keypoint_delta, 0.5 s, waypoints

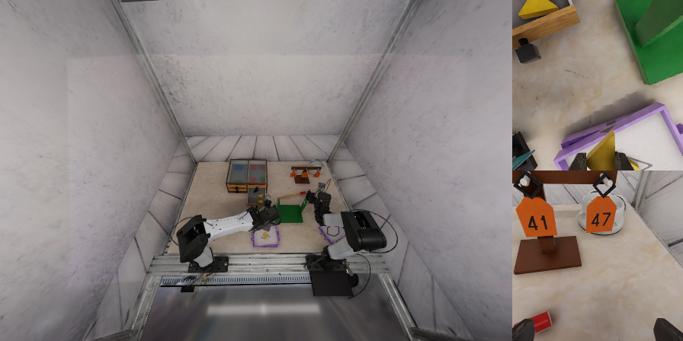R 394 807 503, 25 37 89, 97 -8 -24, 88. L 38 801 308, 14 92 38, 93 1 -37, 20. Camera 902, 0 76 65, 100 0 0

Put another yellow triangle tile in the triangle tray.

L539525463493499499516500493
